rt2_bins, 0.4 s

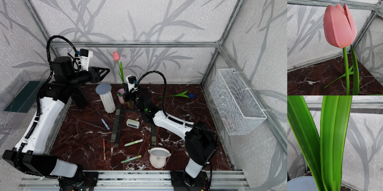R 405 55 344, 79 61 5, 61 -79 -9, 2. L 401 137 450, 68 -69 -23, -58 -71 40, 44. Camera -119 -54 885, 64 0 -77, 0 -100 0

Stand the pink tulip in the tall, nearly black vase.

0 128 128 128 128 128 128 255 128 128 128 128 128 128 135
